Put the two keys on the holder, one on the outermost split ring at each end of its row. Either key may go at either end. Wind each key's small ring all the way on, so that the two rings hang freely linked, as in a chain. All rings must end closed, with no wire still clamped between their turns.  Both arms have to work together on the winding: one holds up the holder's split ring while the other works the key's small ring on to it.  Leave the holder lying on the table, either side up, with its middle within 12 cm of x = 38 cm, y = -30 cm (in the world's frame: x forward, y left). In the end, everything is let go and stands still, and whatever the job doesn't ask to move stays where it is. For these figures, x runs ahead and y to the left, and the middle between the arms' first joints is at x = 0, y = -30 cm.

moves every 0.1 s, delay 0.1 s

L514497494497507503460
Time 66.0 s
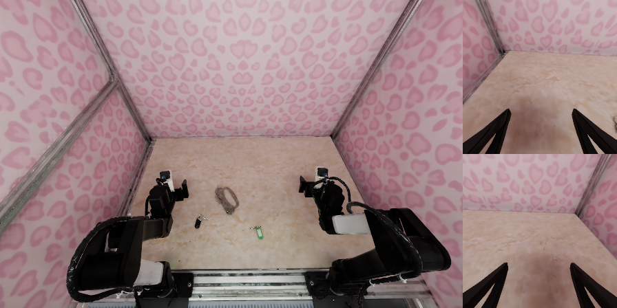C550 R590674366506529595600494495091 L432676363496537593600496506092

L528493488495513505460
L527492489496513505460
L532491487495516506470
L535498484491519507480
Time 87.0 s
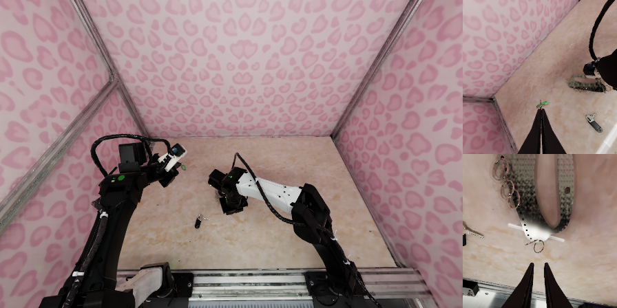C550 R499686328495600496597506525016 L448633354538562569566534433001

R496492506505528517500
R495492507505529517500
R495492508505529517500
R495492507505529518500
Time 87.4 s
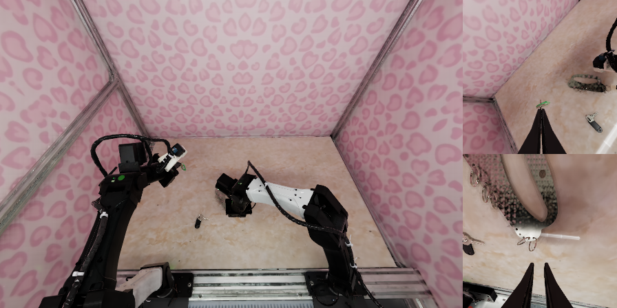C550 R502689326486599500599514499016 L448633354538562569566534433001

R495491508505529518500
R493489510505521515500
R491489512506520514500
R491490512506520514500
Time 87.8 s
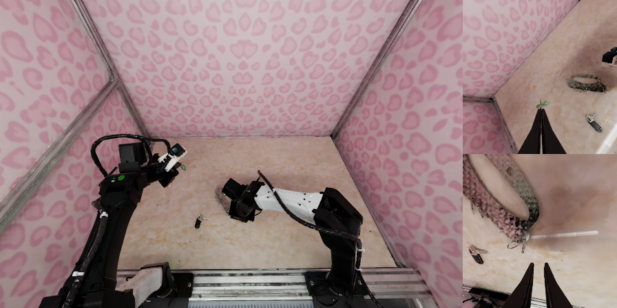C550 R502691325478597505595523477016 L448633354538562569566534433001

R494492509505518512500
R493491511505519512500
R491491514506520513500
R492491514507519512500
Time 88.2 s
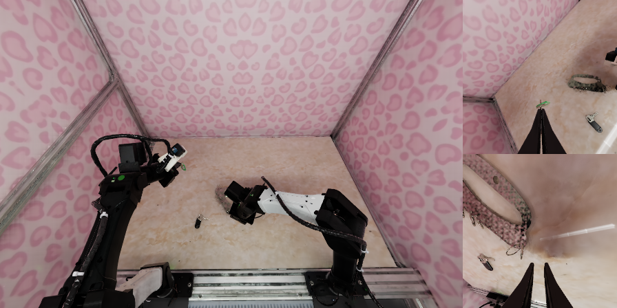C550 R502694325473596510586529458016 L448633354538562569566534433001

R493489513507514510500
R492485513507509508500
R492483511507505507500
R494484509507503506500
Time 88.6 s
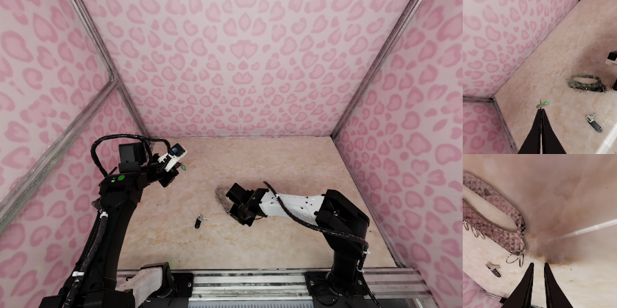C550 R502694326471595513581532451016 L448633354538562569566534433001

R495484508507501505500
R496485508506501505500
R496487507505501504500
R498492505504500502500
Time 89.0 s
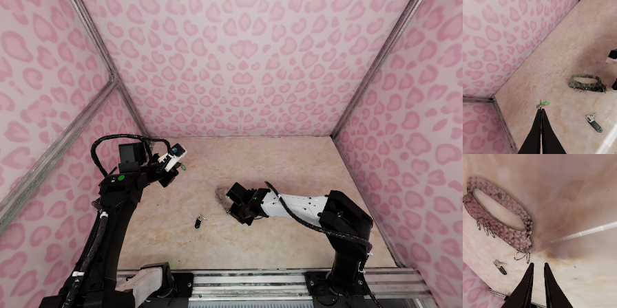C550 R501691328467593517579537452016 L448633354538562569566534433001

R500499502
hold
hold
hold
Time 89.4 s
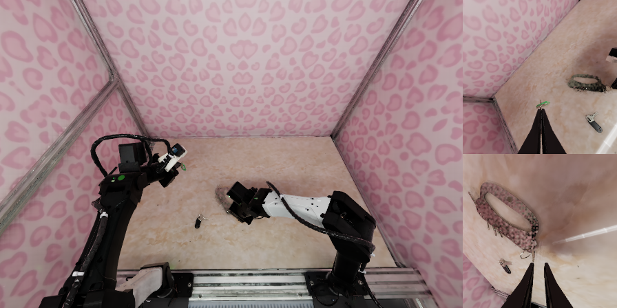C550 R501690329467592519579538452016 L448633354538562569566534433001

hold
R496498502
R493497504
R493496504
R492500504
R494506503
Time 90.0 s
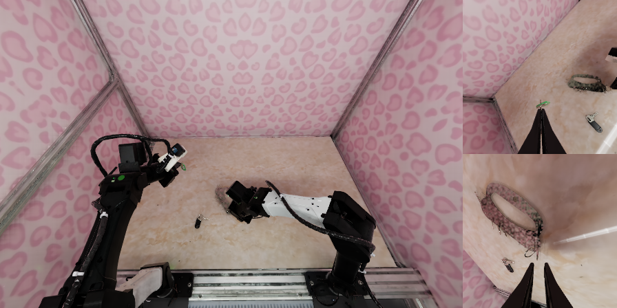C550 R499689329465592520578540452016 L448633354538562569566534433001

R495511503
R494513504
R493515504
R493514504
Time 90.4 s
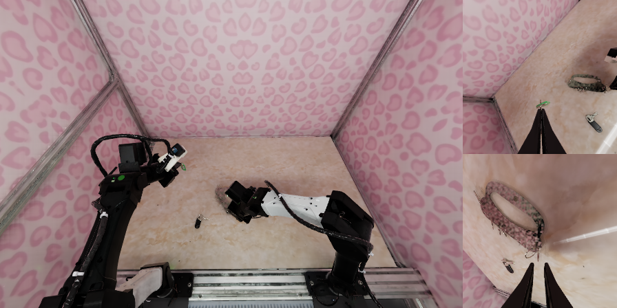C550 R499691329466592519579539452016 L448633354538562569566534433001

R493510504
R494508504
R495507504
R495507504
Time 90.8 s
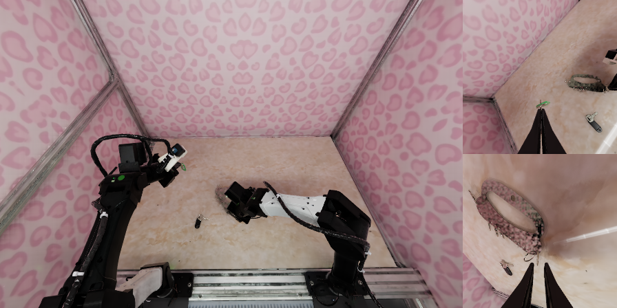C550 R498691330466592519579539452016 L448633354538562569566534433001

R496507503
R496507503
R497506502
R498503502
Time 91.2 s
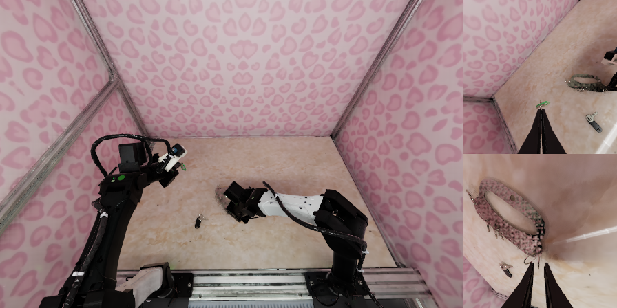C550 R498693330467592519579538452016 L448633354538562569566534433001

hold
hold
hold
hold
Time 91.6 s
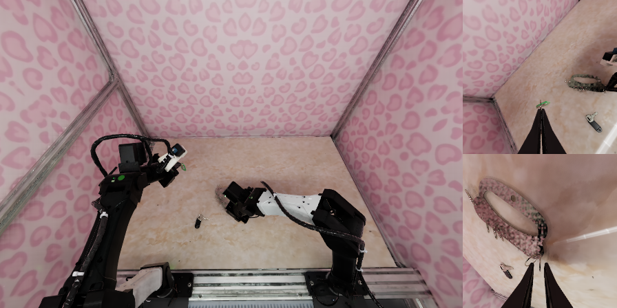C550 R497693330467592519579538453016 L448633354538562569566534433001

hold
R501501500499500500484
R501500500499500500484
R500500500
R500500499
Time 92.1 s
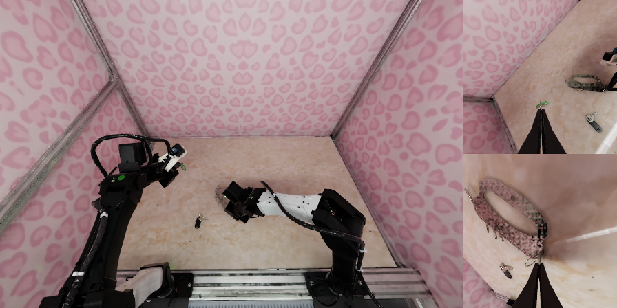C550 R497693330467592519579538453002 L448633354538562569566534433001

R501500499
hold
hold
R501501498
R500500498
R500500498
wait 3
R500493500
R500485501
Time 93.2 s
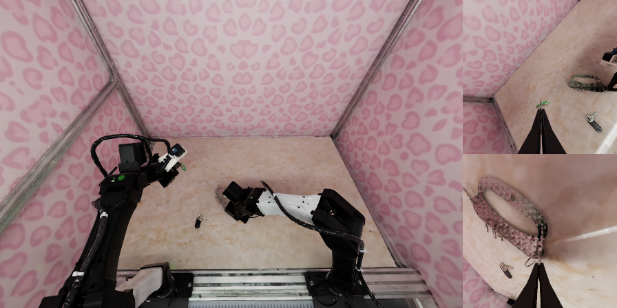C550 R497693330467593518580537452002 L448633354538562569566534433001

R497476505508499501498
R495468508515497502498
R495462512522496503498
R493455514527495504498
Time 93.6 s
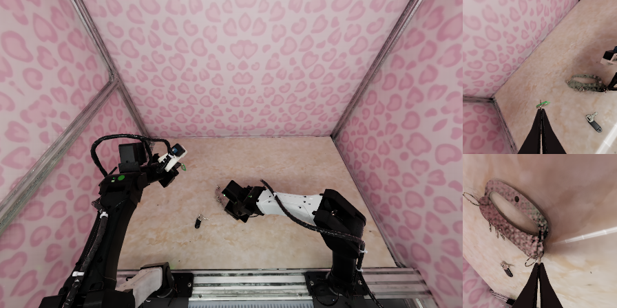C550 R496689331467592522581539457002 L448633354538562569566534433001

R495454517529495504498
R497456519529495504498
R499458522530496504498
R500456523530496504498
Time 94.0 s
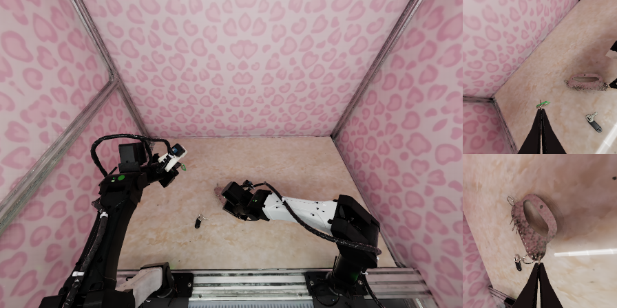C550 R496680334464584540583549472002 L448633354538562569566534433001

R500454523531496505498
R499451524532495506498
R500450524532495506498
R500449524532495506498
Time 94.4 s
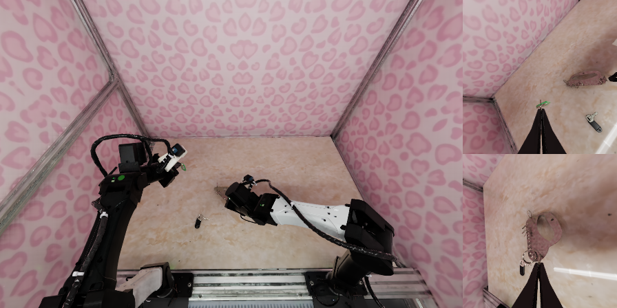C550 R497671339459571557584554493002 L448633354538562569566534433001

R501447524532496507498
R503446525532496508498
R505444524532496508498
R507442524533497509498
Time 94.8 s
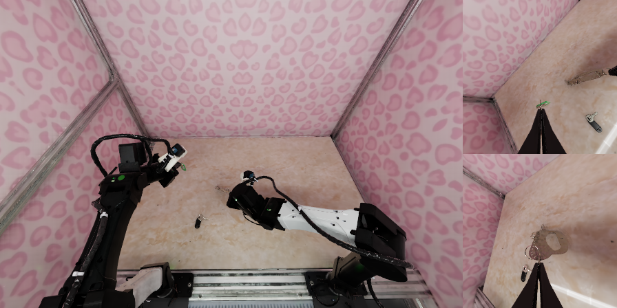C550 R497665342453558566583555511002 L448633354538562569566534433001

R510440523533497509498
R511439520533497510498
R512437518533496510498
R513435516533496511498
